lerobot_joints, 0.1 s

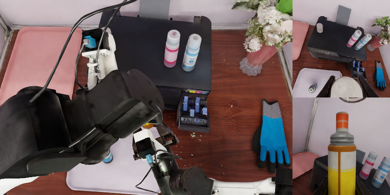R joints 74 89 29 81 47 -35, 233 4 275, 90 36 24, 29 -91 31, 36. L joints -68 94 129 -85 -42 -58, 237 38 420, 79 -19 -58, -3 -96 27, 36. Camera -4 1 830, 46 -1 -89, -1 -100 0
{"right_j1.pos": 73.5, "right_j2.pos": 88.7, "right_j3.pos": 29.5, "right_j4.pos": 81.2, "right_j5.pos": 47.3, "right_j6.pos": -35.3, "right_grip.pos": 37, "left_j1.pos": -67.9, "left_j2.pos": 94.3, "left_j3.pos": 129.1, "left_j4.pos": -84.9, "left_j5.pos": -42.0, "left_j6.pos": -58.0, "left_grip.pos": 38}

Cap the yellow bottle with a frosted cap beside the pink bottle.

{"right_j1.pos": 73.4, "right_j2.pos": 87.7, "right_j3.pos": 29.7, "right_j4.pos": 81.4, "right_j5.pos": 46.7, "right_j6.pos": -35.0, "right_grip.pos": 21, "left_j1.pos": -67.9, "left_j2.pos": 94.3, "left_j3.pos": 129.1, "left_j4.pos": -84.9, "left_j5.pos": -42.0, "left_j6.pos": -58.0, "left_grip.pos": 21}
